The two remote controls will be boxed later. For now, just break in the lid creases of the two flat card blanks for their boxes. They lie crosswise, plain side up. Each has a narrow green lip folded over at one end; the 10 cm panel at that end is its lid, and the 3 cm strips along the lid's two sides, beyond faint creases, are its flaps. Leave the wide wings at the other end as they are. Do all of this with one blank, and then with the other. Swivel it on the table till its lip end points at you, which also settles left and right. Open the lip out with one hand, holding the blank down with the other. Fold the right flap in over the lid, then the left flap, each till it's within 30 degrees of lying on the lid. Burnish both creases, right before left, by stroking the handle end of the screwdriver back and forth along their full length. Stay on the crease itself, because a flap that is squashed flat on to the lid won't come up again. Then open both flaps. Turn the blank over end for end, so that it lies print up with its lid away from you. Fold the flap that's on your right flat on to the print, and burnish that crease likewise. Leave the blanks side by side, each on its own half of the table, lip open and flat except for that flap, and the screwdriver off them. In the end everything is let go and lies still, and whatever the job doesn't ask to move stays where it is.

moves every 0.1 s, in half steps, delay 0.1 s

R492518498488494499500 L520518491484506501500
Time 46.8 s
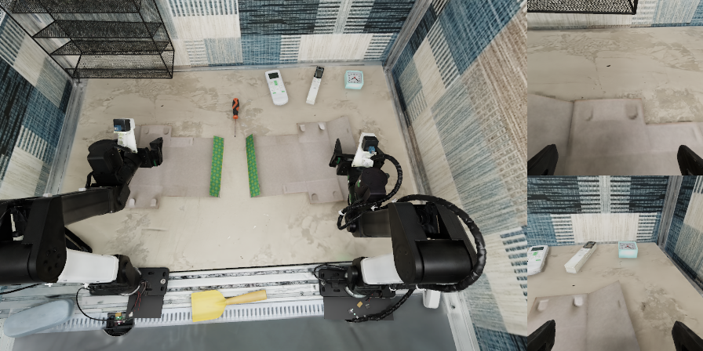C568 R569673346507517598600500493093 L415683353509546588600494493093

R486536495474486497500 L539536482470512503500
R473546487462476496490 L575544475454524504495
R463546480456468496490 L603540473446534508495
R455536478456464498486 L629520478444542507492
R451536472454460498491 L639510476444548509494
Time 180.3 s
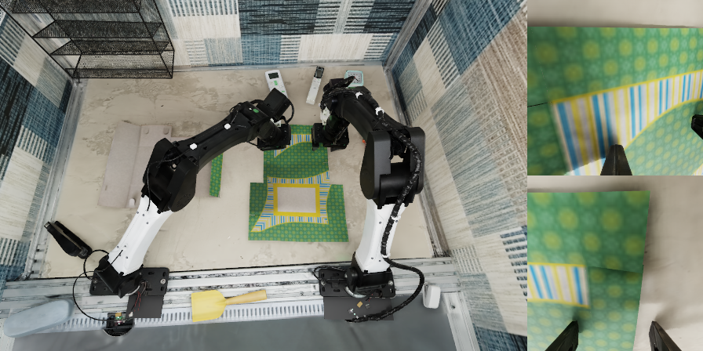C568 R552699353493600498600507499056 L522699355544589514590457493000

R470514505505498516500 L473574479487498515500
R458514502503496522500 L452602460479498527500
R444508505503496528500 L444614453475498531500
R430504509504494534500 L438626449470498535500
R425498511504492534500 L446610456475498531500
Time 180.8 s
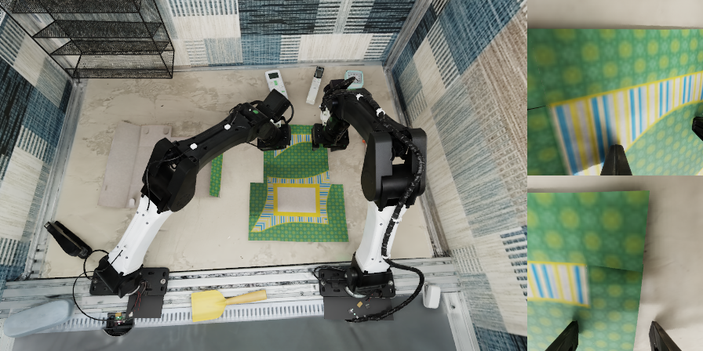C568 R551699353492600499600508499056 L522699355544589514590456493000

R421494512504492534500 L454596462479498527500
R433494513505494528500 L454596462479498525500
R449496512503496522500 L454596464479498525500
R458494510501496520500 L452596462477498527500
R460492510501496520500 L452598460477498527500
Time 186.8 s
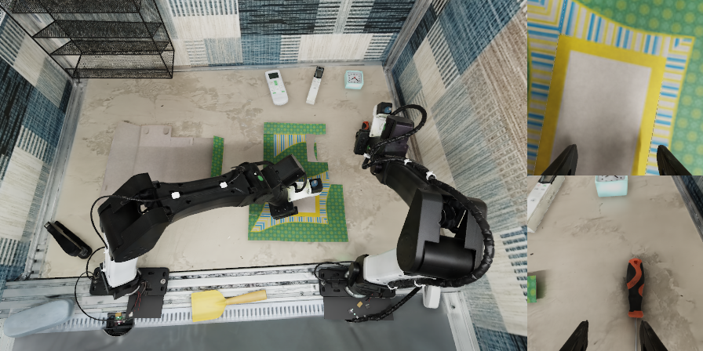C568 R584684358506563577599504489041 L525695304544590505516497401062

R530532541527504487500 L519488519507500488500
R516516543520500491500 L519486519506500490500
R510492548520498493500 L517486517506500490500
R510464542522498493500 L517486515504500492500
R512452535520500493500 L517488515504500492500
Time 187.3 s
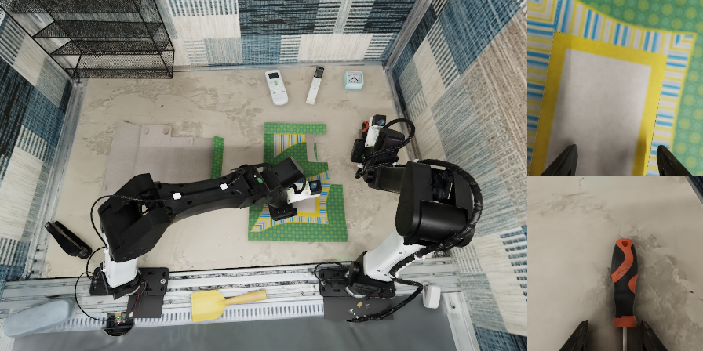C568 R585699359508565576599502488041 L525695305545589506517498401062

R513446533520500493500 L517488515504500492500
R513446533520500493500 L517486515504500492500
R513448533520500493500 L517486515504500492500
R513446533520500493500 L515488513504500492500
R513448533520500493500 L512492507504500494500
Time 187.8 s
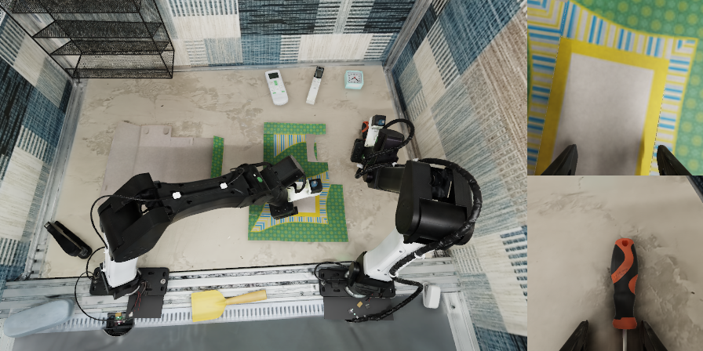C568 R585699359508564576599502488041 L527694307547588507517499402062

R511448533520500493500 L506498502
R509452528518500495500
R505464520514500497500
R504478510508500498500
R502490504
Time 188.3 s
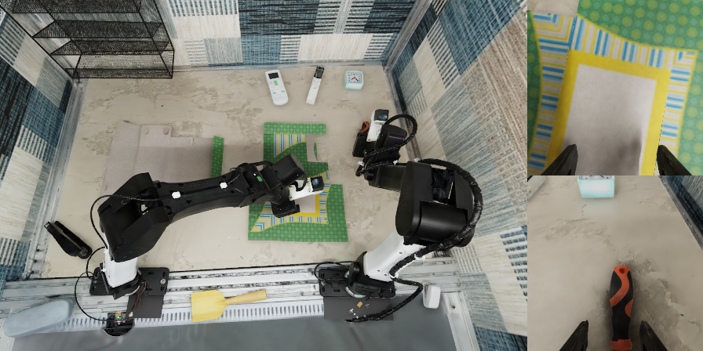C568 R586692364509557581599500489041 L528693307549587508517499402062

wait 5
R500504498
R500504498
R500504498
R500504498
R500504498
R514508507502502500505
R525510515504504500505
R516530507502504500500
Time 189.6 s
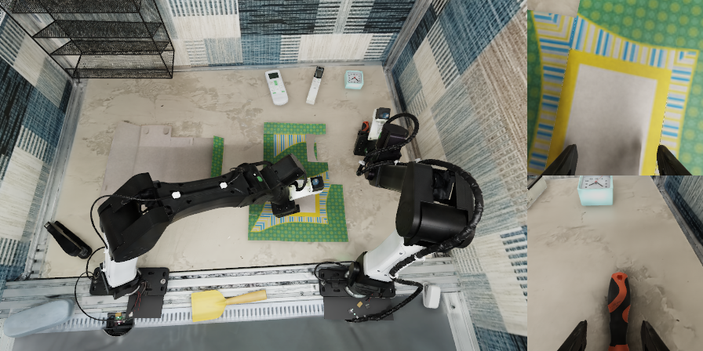C568 R588691364511556582599500487045 L528693307549587508517500402062

R498556494496500500500
R487566485492498502500
R487568479490498502500
R489542487494498502500
R490520496498498500500
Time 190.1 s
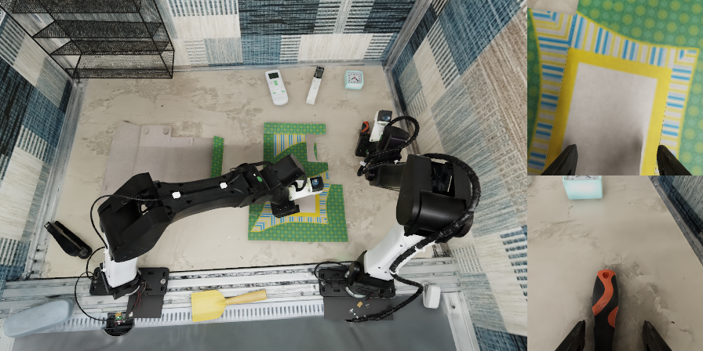C568 R590697364512557581599500486045 L527693307548587508517500402062

R490514498
R490514496
R490514496
R490514496
R490514496
R490514496
R490516496
R490518494
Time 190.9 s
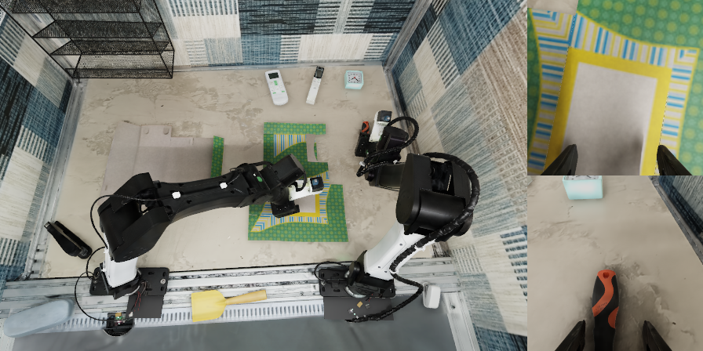C568 R590696365512556582599500486045 L527694307548587508517500402062

R492518492
R496516494
R498508496
hold
hold
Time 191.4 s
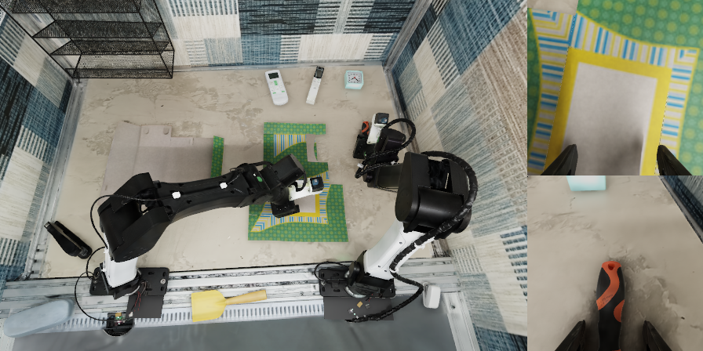C568 R589698364511557581599500487045 L527694307548587508517500402062

hold
hold
R500510498498500500469
R500520494498500502469
R500514498498500500468
R500506500498500500482
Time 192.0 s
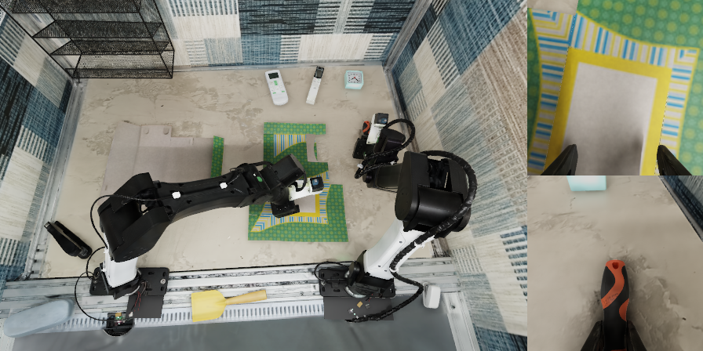C568 R589699365511556582599500487017 L527694307548587508517500402062

R502498500498500502483
R502490504500500500483
R500490498494500502483
R498492490488500503490
R503464488488500503490 L500500502
R507438488490502504490 L500500504
R507446468486508507490 L498498506
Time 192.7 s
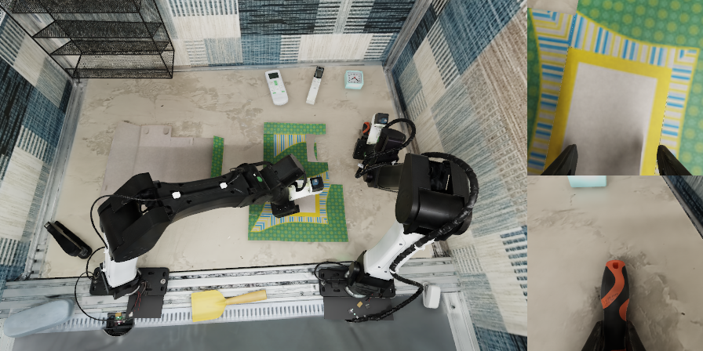C568 R588697362510560579599500487017 L527694307548587508517500402062

R510462448484514509490 L498498506
R493470434471528521490 L498498504
R475472427461540532490 L498498504
R457484436450554540490 L500498500
R442492451446560546490 L500498498
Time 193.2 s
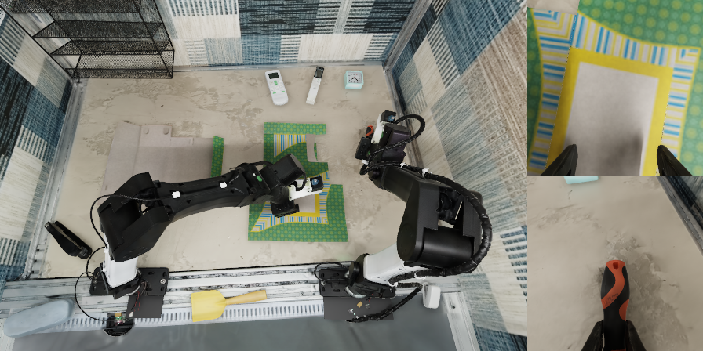C568 R583688355513573567595510471017 L527694307548587508517500401062

R436496459442564547490
R434500453438566549490
R428502451434570551490
R422496446430570553490
R414488448427572555490
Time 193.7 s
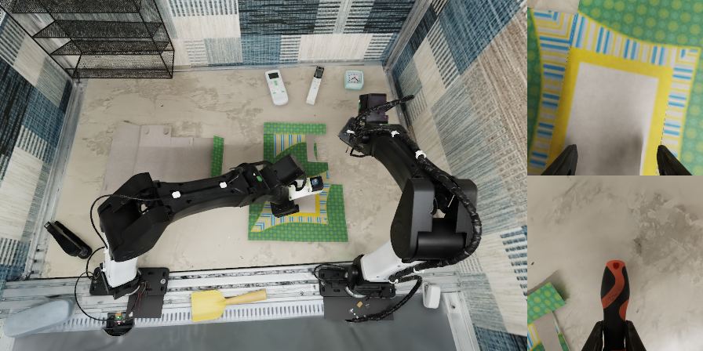C568 R568684356507590543578522441017 L527694307548587508517500401062

R404482448425572559490
R398478451423572561490
R392474451421572563490
R396472463425568561490
R399468473429564559490
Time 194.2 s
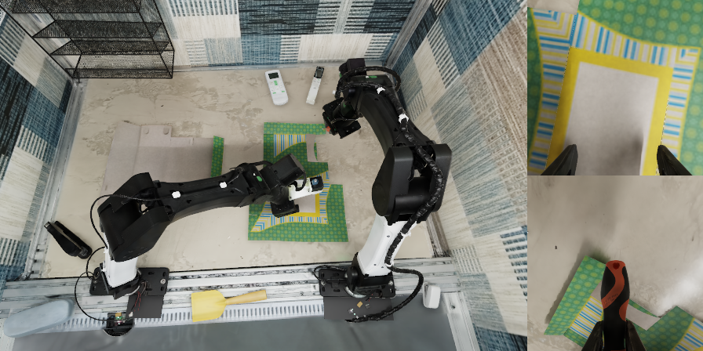C568 R548679362480597512537518409017 L527694307548587508517500401062

R428480491446552550490
R456494506460542540490
R488512491471524523490
R511522482481512511490
R513510473486504505490
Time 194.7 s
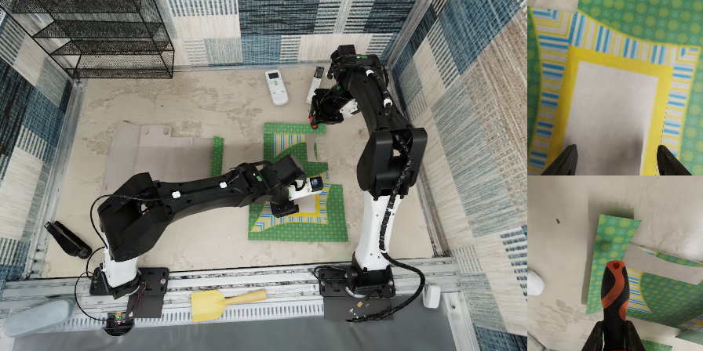C568 R541681366466594504520512403017 L527694307548587508517500401062

R507498472488502503490
R501486476490502504490
R501484476490502504490
R503484476490502504490
R503484476490502504490
R503484476490502504490
R503484476490502504490
R503484476490502504490
R501484480492502504490
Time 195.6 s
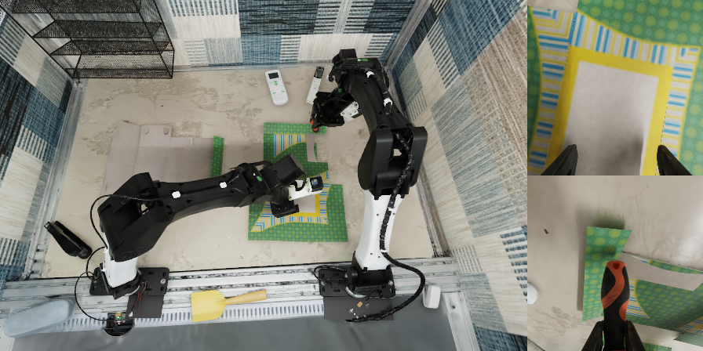C568 R542683364465594501519508402017 L527694307548587508517500401062

R501484486
R500486494
R502486500
R502488502
R502490504
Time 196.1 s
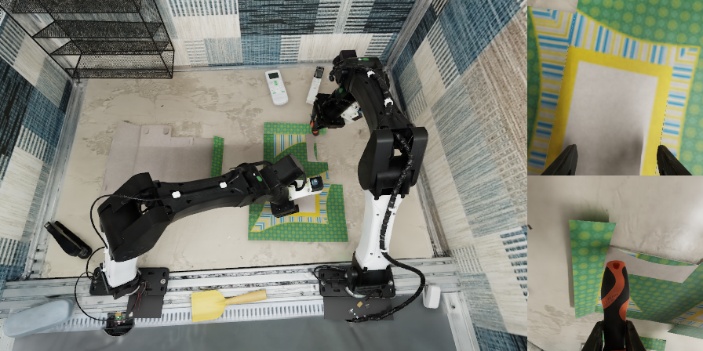C568 R542681363464593499518506402017 L527694307548587508517500401062

R500494502
hold
hold
hold
hold
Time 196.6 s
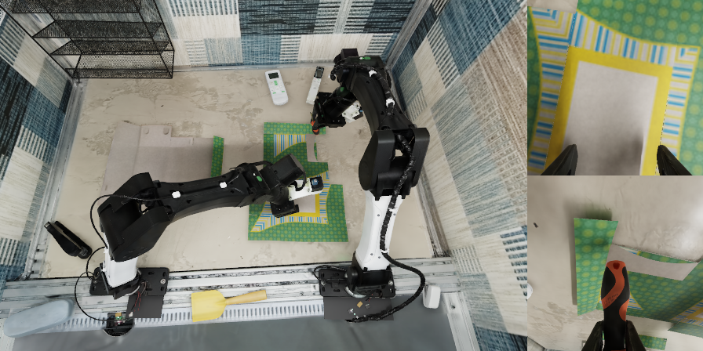C568 R542680363464593500518507402017 L527694307548587508517500401062

hold
R492510500 L500514504
R484518499 L500530506
R484522499 L500538504
R484528497 L502542502
R486526495 L496556500498502504500
R490524498 L488570497496500510500
R498522498 L457596482489500526500
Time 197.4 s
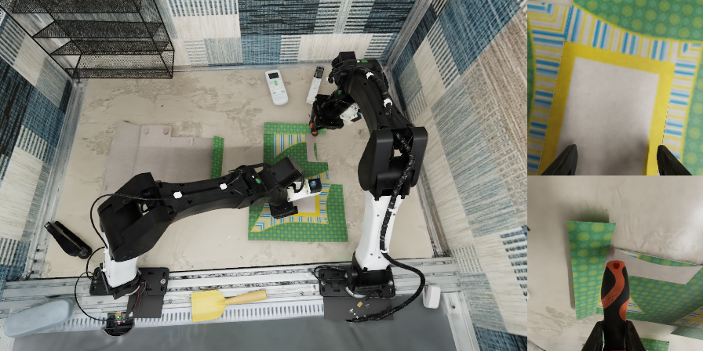C568 R541684363464593499517506402017 L526698307548588507517499401062

R506522498498500498490 L427616469482500539500
R513526487492500498490 L416614464480500543500
R519532479486500495490 L400628457478498553500
R506528450478498495490 L386640451475498557500
R497524426470496495490 L374650444473498563500
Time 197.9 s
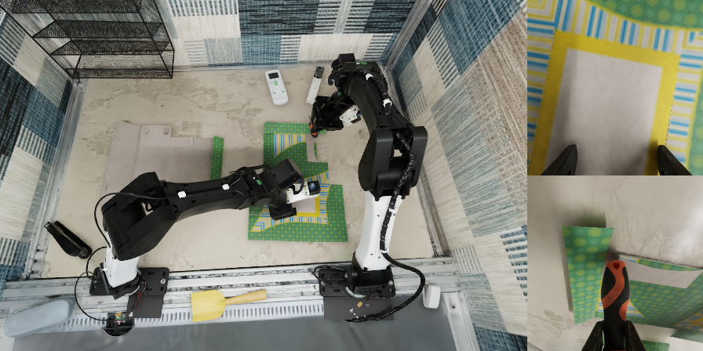C568 R542685361464593497516503401017 L526699306547588507516499401062

R494520414468496497490 L365660438469498567500
R496512414470496497490 L351672431467498573500
R494512416474496499490 L363662438469498569500
R492512414478496499490 L372652442471498563500
R490512417482496499490 L374652442471496563500
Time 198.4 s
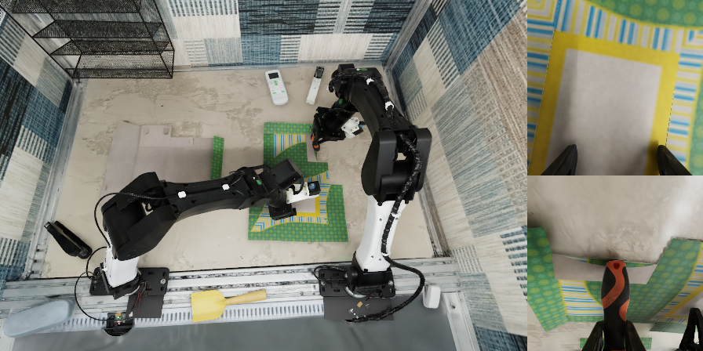C568 R542685349465593487517492402017 L526699306547588507516500401062

R489510423484496501490 L372652442471496565500
R492506448492498502490 L372654442471496565500
R495502468496500502490 L372654442471496565500
R500500504504500502490 L372654442471496565500
R501500530508502502490 L372654442471496565500
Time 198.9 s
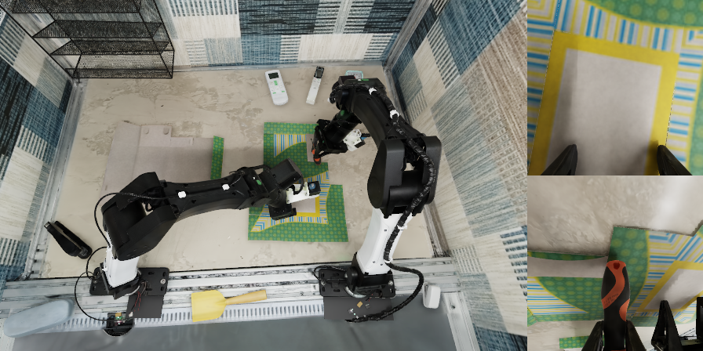C568 R542683341465592484517490402017 L526699306547588507516500401062

R507528532506500500490 L372654442471496565500
R509552530 L372654442471496565500
R510556542506498496490 L372654442471496565500
R509550558510498496490 L372654442471496565500
R507540566510498496490 L372654442471496565500
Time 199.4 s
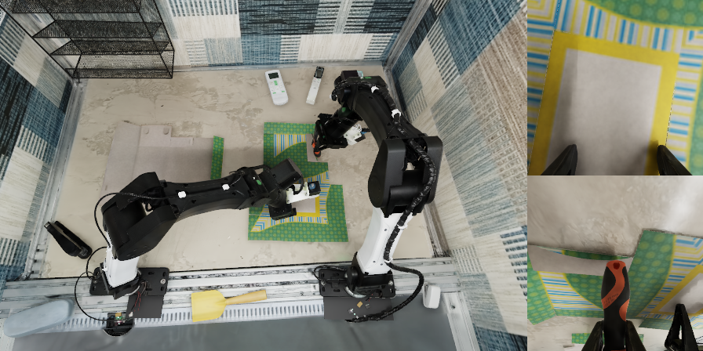C568 R542685349464593492516498401017 L526699306547588507516500401062

R509530572510498494490 L372654442471496565500
R511532573510498494490 L372654442471496565500
R513538571508498494490 L372654442471496565500
R509542562508496494490 L372654442471496565500
R507540558508496494490 L372652442471496565500
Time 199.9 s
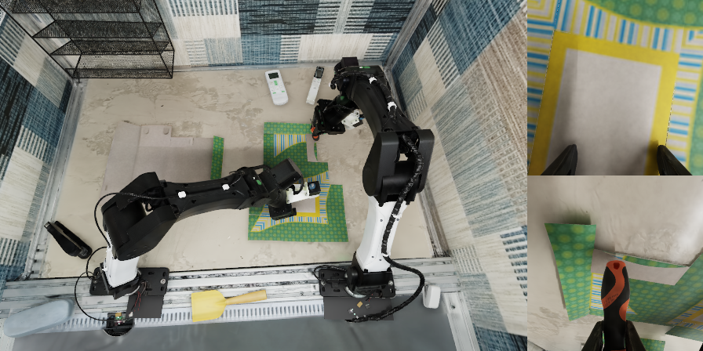C568 R542684362463593502516508402017 L526699306547588507516500401062

R500526536504496496490 L372654442471496565500
R495510520 L372654442471496565500
R496502498496494498490 L372654442471496565500
R501500484490496498490 L372654442471496565500
R504532462480496495490 L372652442471496565500
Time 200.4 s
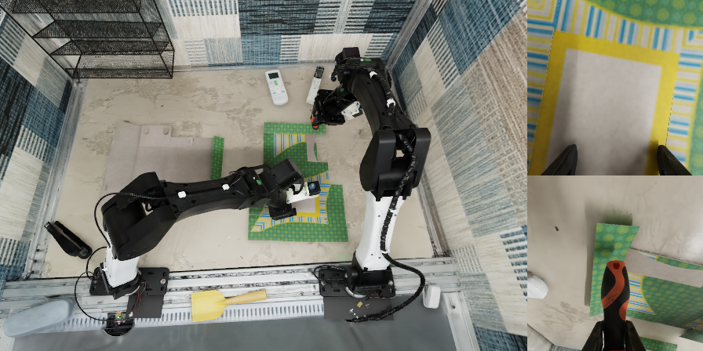C568 R542681366463593505516512402017 L526699306547588507516500401062

R506556452474496495490 L372652442471496565500
R503556432468496495490 L372654442471496565500
R502546414462496494490 L372654442471496565500
R498530414466496494490 L372654442471496565500
R496514420474496497490 L372654442471496565500
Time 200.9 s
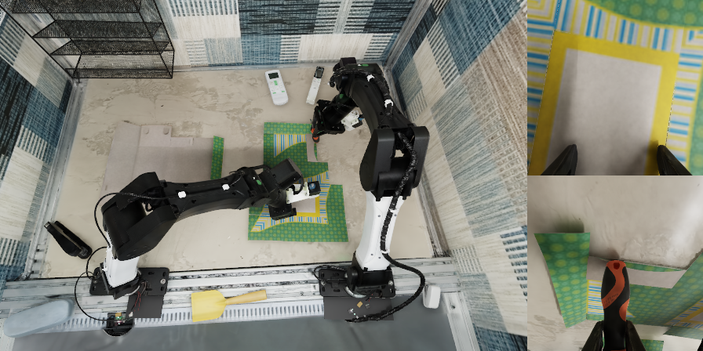C568 R543685356464593492516497401017 L526699306547588507516500401062

R496512414476494497490 L372654442471496565500
R494514414478494497490 L372652442471496565500
R494512420482496499490 L372654442471496565500
R491512424484496499490 L372654442471496565500
R494506446490498502490 L372654442471496565500
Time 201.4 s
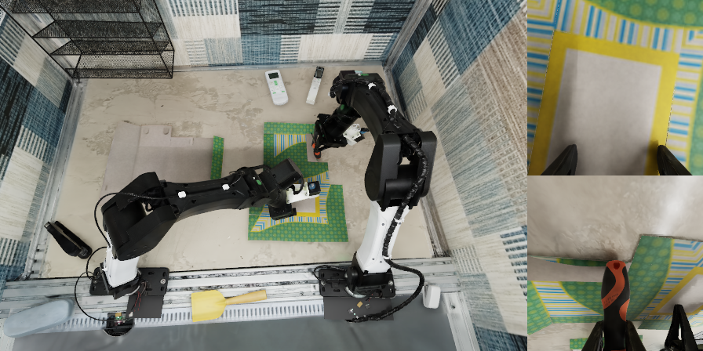C568 R543685343465592483517488402017 L526699306547588507516500401062

R495502468498498502490 L372654442471496565500
R496498504504498502490 L372654442471496565500
R495498528508498502490 L372652442471496565500
R497526532506498500490 L372654442471496565500
R497554528504498498490 L372654442471496565500
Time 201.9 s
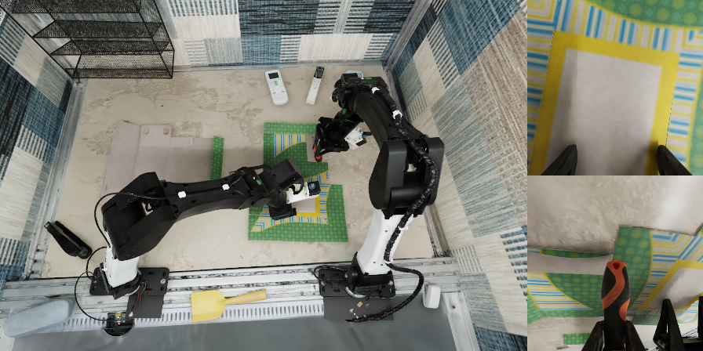C568 R542682344464593488517494402017 L526699306547588507516500401062

R504560538504498496490 L372654442471496565500
R509554556508498496490 L372654442471496565500
R511544565508498494490 L372652442471496565500
R509534570510498494490 L372652442471496565500
R511532573510498494490 L372654442471496565500
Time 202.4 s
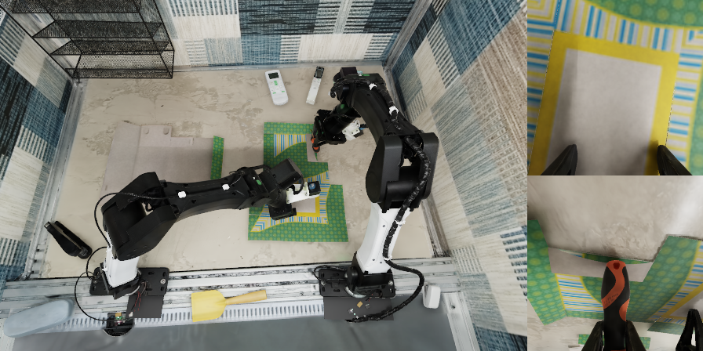C568 R542684353464593496517502401017 L526699306547588507516500401062

R513538571508498494490 L372654442471496565500
R511542565508498494490 L372654442471496565500
R507540558508498494490 L372654442471496565500
R502532538504496496490 L372654442471496565500
R499522524 L372654442471496565500
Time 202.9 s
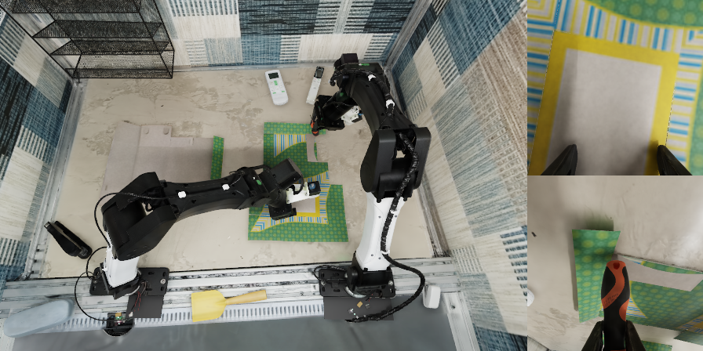C568 R542684365463593504516511402017 L526699306547588507516500401062

R501520524500496496490 L372654442471496565500
R503522528500496496490 L372654442471496565500
R509554518496498494490 L372654442471496565500
R510584502488498491490 L372654442471496565500
R511592488484496491490 L390640449473496557500
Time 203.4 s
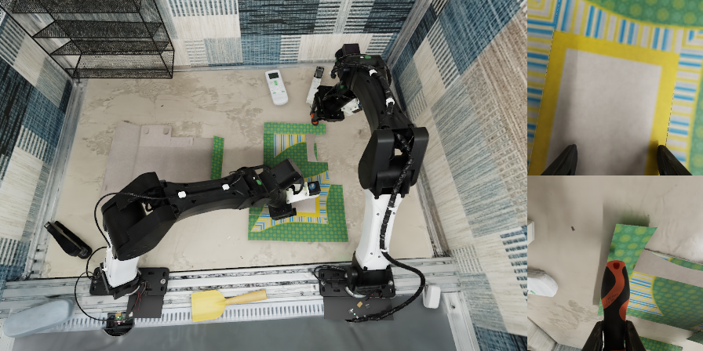C568 R542681370463593509516515402017 L526699306547588507516500401062

R511590482482496491490 L408626458478498549500
R506554494490496494490 L459572480487498523500
R502520508502496496490 L512520505498500498500
R498494508504496498490 L522492509502500492500
R496470506506496500490 L529464513505500486500
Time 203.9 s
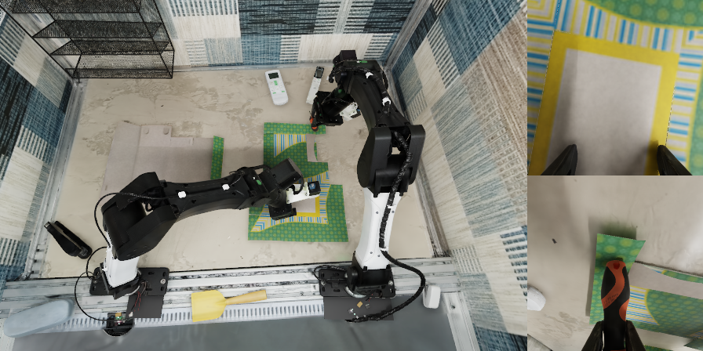C568 R542685369464593505516512402017 L526699306547588507515500401062

R500458500502496498490 L514454507500500494500
R505456488494496498490 L498444500498498504500
R500468492496496496490 L498428506498496500500
R496490494498494496490 L501418514500496496500
R492498494498492494490 L469438521498488496495
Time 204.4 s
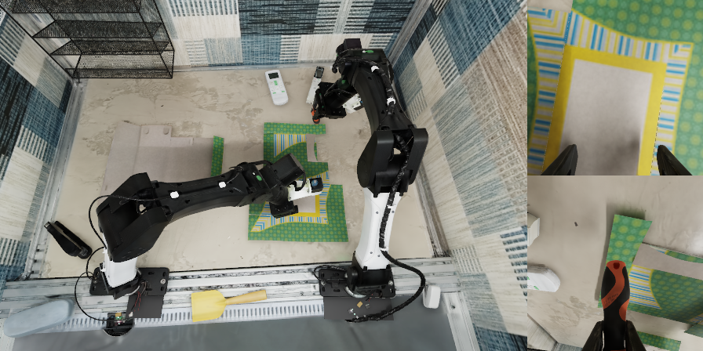C568 R542676370464593508516514402017 L527690307548587507515499401062

R490486496500490492490 L433460527496482496495
R494490500502492494490 L439488517496486500500
R500504504502494494490 L470506507496492502500
R504522498496496494490 L502510500
R504522498496496494490 L508512492
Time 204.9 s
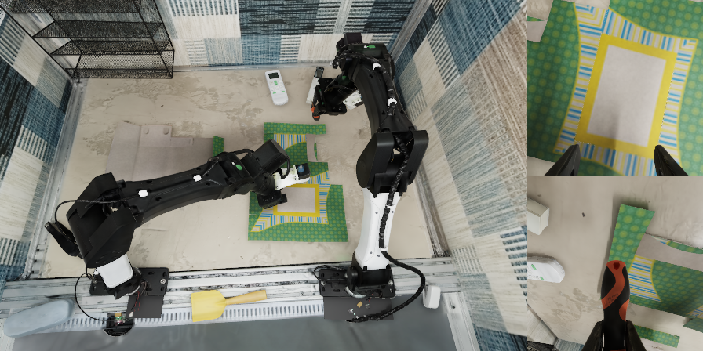C568 R541673370464593509517516403017 L518684311549587510522498403058

R504522498496496494490 L508514494
R504522500498496494490 L506514496
R504522500498496494490 L506514496
R502520500498496496490 L506514496
R500520500 L506512498
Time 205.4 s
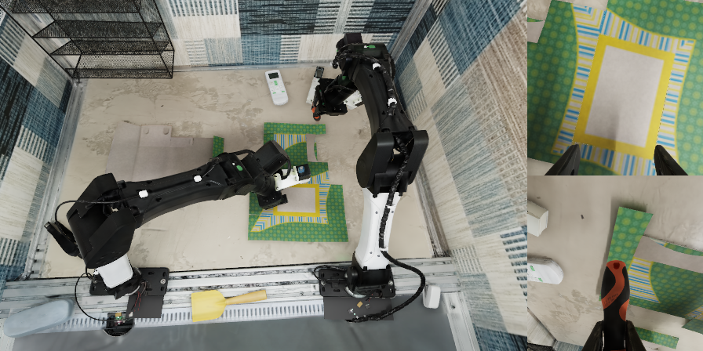C568 R542673370465593509518516403017 L519684310549587510522498403058

R498518500 L506512498
R498518500 L504512502
R498518500 L504510502
R496516500 L504502502
R496510502 L504496504
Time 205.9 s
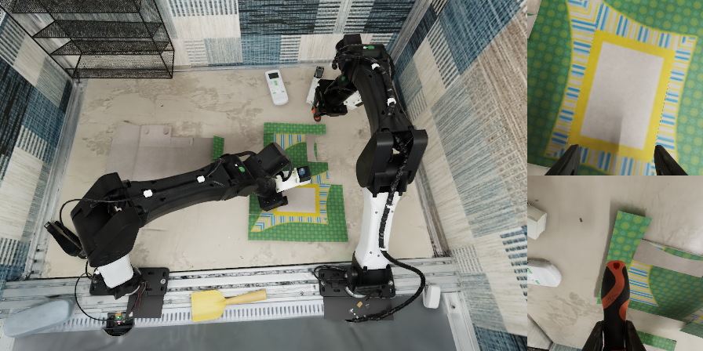C568 R542675370466594507519514403017 L519686310548587509523497403058

R498502502 L504496502
L502496502
R500496502 L502496502
R500496502 L502496502
R500496502 L502496502
R500496500
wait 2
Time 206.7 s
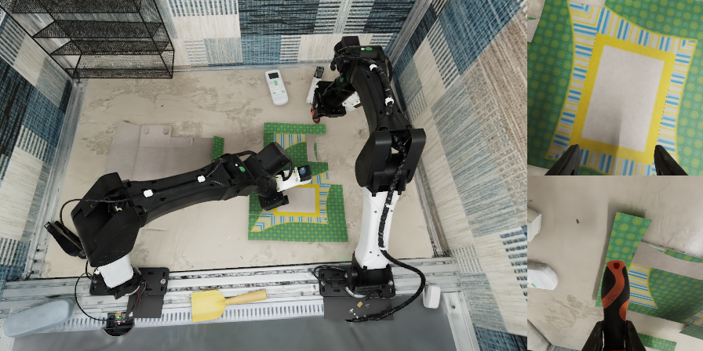C568 R542676370466594507519514403017 L519685310549587509523497403058

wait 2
R483488525529484473490 L447496512496490498491
R466478549556466446490 L399492525492480494491
R434474547571452433490 L351492529488472495487
R416454542577444431490 L336480535490470494491
R416444540577446435490 L347474529492472492486
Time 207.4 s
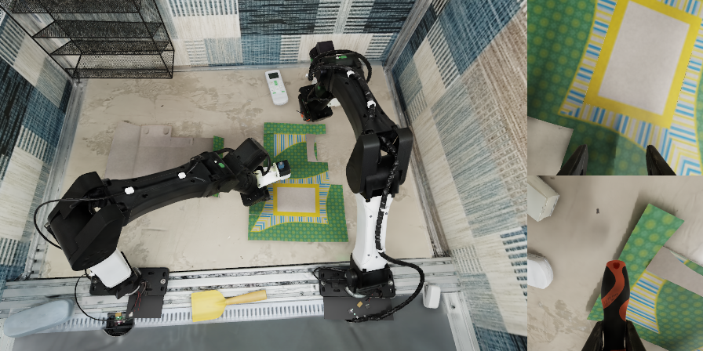C568 R529680370486597520546524415017 L500687315547588510536492407041

R424446541575450435490 L351486517490476494491
R424460539571450435490 L349496513488480495487
R418472534569450435490 L348502507486480497491
R412474532569448435490 L348502503484480497486
R408472532569448437490 L350502499484482497491
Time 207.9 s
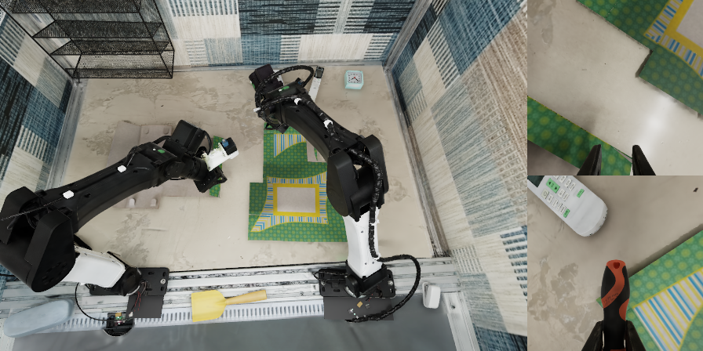C568 R506683369507584553587520456017 L466685325548586517558484420018

R402460534571450441490 L357498510486482497489
R398456533573452445490 L365496516488480497493
R409492524562460457490 L387496513490482498494
R419532510550466464490 L405494514492484498500
R464572506527486479490 L434496507494490498496
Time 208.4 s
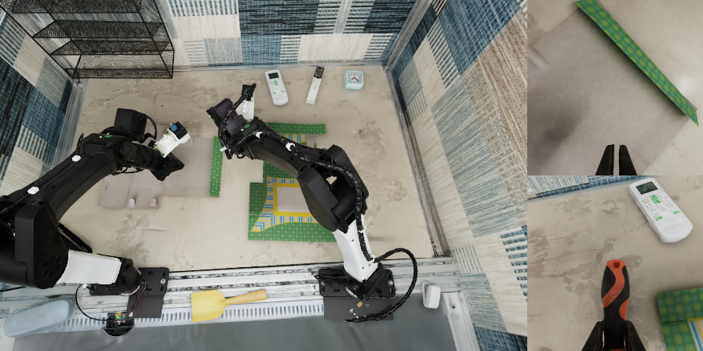C568 R487685368505564577600503491017 L441683332545586523571481432003

R500588506512500493490 L452500500494492498500
R517552513508508500490 L481506487492498498500
R519514515510510502490 L499510480492502498500
R509484520512508505490 L505510478492504498500
R509484518510508504490 L505508478492504498500
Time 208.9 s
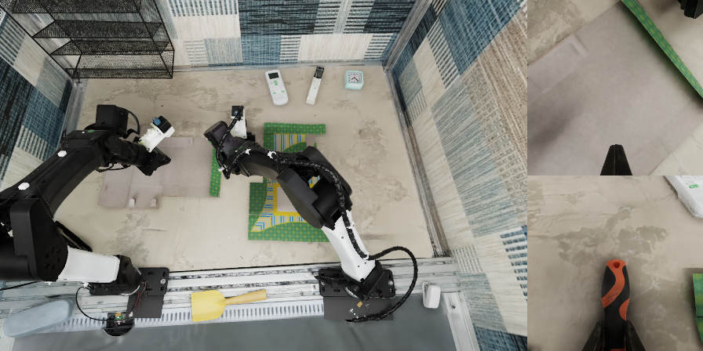C568 R486698366506564577600497495017 L435683334543587525575481436000

R507484518510508504490 L503508480492504498500
R507480520512508505490 L503508478492504498500
R507480520512508505490 L503508480492504498500
R507480520512508505490 L503508480492504498500
R507480520510508504490 L503508482494504498500
R509482520510508504490 L501508486
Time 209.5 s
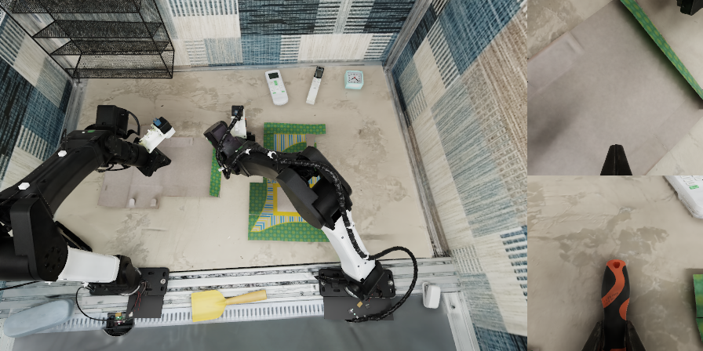C568 R486698366505563577600497495017 L436683333544587523573479435000

R507482516510508504490 L500506490
R505484514508506504490 L500506492
R502490508506504502490 L498506492
R500494504 L498506494
R498496502
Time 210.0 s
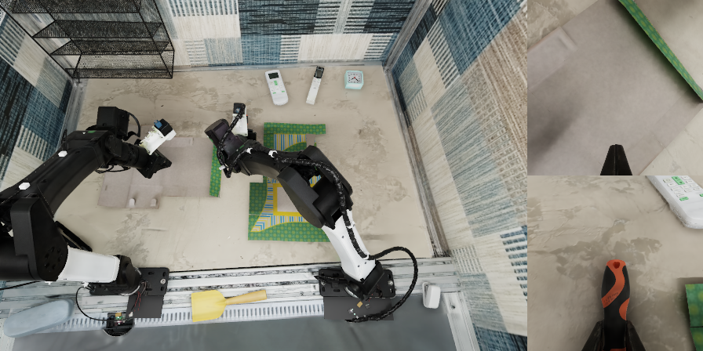C568 R487696368507560580600498492017 L436684331545587521573478435000

hold
L498498504
L500498504
L500498504
hold
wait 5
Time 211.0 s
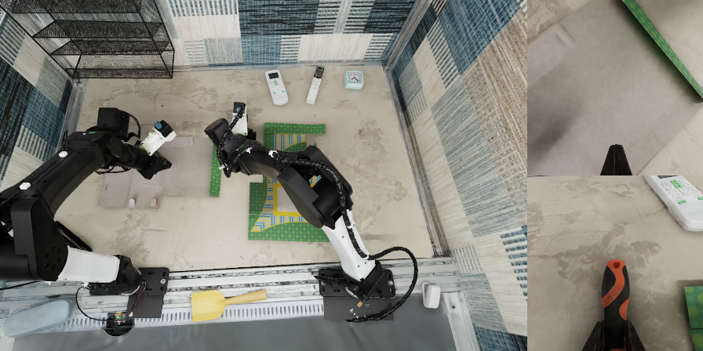C568 R487695369507560580600499492017 L436684331545587521573478435000

hold
R504514496
R504526496
R506534494
R506540492496500498490
R504532492496500498514
R502518496498500498506
R500506490498498500518
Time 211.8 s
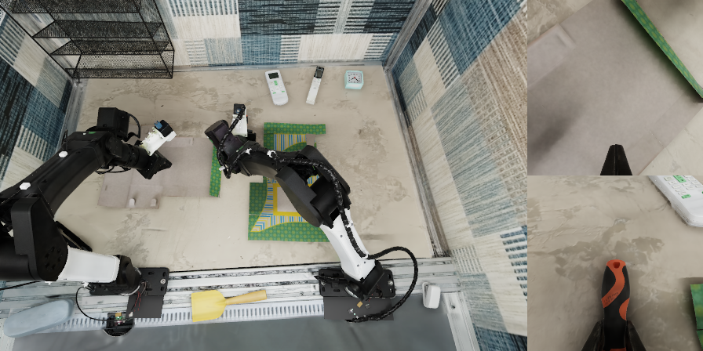C568 R487698369507560580600499492026 L436684331545587521573478435000

R499500486498498500510
R503494478496498498512
R509488472494500496505
R510464464494498494500 L502502500
R506438456494496494500 L504504498
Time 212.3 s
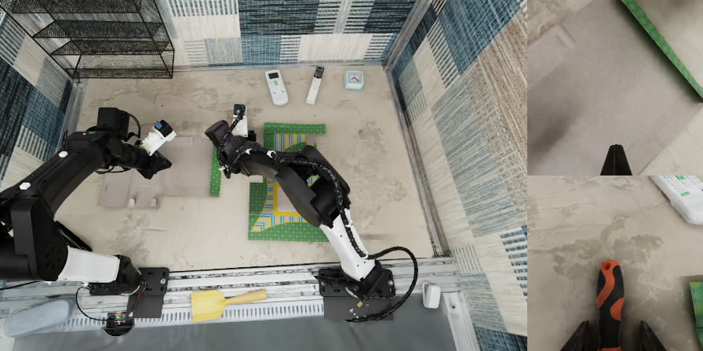C568 R488698368508561579600498491040 L436684331545587521573478435000

R491416470494486500500 L506516502504500500500
R477410485492478506500 L506528506506500500500
R447434480478444509500 L506548498
R419454466465414512505 L507562488498500502500
R416492448454398510509 L505556480494500502500
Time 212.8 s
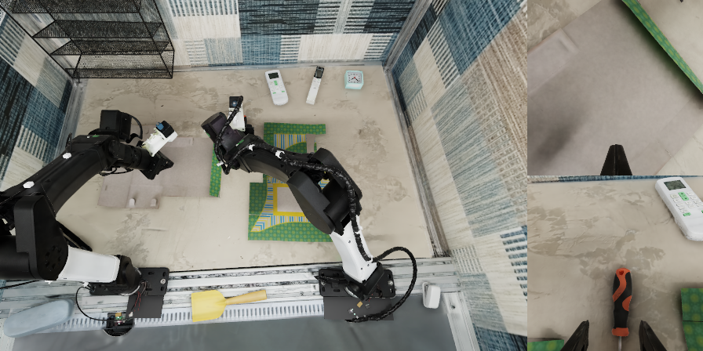C568 R481687365488568572599503514044 L437690331546586523573479435000

R419518440446392510507 L501542478494500502500
R423516434445394512508 L497520488
R429512429443396513505 L494510496
R439518433445404512507 L494506496
R449524436448412510505 L496506496
